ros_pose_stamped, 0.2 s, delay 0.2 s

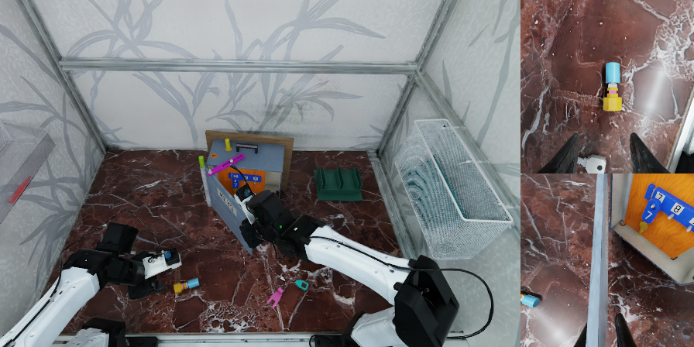R 283 -27 186, 57 44 -70, 61 -79 0, 14. L 164 210 88, 19 -42 -89, -94 -34 -4, 47. Camera -151 -43 902, 65 -2 -76, -1 -100 2
right_pose: {position: {x: 0.2827, y: -0.0272, z: 0.1861}, orientation: {x: -0.871, y: -0.299, z: -0.369, w: 0.128}}
right_gripper: {position: 0.0142}
left_pose: {position: {x: 0.1636, y: 0.2103, z: 0.0876}, orientation: {x: 0.792, y: -0.562, z: 0.206, w: 0.122}}
left_gripper: {position: 0.0475}

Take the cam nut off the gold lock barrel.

right_pose: {position: {x: 0.2826, y: -0.0272, z: 0.1859}, orientation: {x: -0.871, y: -0.299, z: -0.369, w: 0.128}}
right_gripper: {position: 0.0143}
left_pose: {position: {x: 0.1612, y: 0.2056, z: 0.0691}, orientation: {x: 0.792, y: -0.566, z: 0.194, w: 0.126}}
left_gripper: {position: 0.0476}
